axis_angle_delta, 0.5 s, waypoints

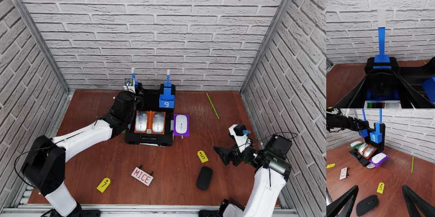R 235 -294 242, 72 56 -41, 61 -79 -1, 92. L 479 87 263, 97 -4 -24, -5 -100 -2, 60. Camera -119 -43 881, 63 -1 -77, 0 -100 2

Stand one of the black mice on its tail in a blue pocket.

right position: 0.0 0.0 0.0; gripper: 9.2
left position: 0.0 0.0 -0.1; rotation: -0.95 -0.30 0.12 0.5; gripper: 7.3
